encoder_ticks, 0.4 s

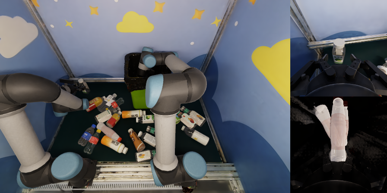R joints -172 -61 80 -90 -73 68, 562 -18 161, -34 24 -91, -85 -49 19, 49. L joints -169 -60 124 -207 -107 12, 609 479 116, 80 -15 -58, -18 -98 0, 80. Camera -130 -64 880, 64 -1 -77, 0 -100 1
93,1352,2953,1027,1218,2819,49,121,1362,3463,-307,830,2187,80

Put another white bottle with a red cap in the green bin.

92,1354,2958,1029,1223,2814,9,121,1362,3463,-307,830,2187,80
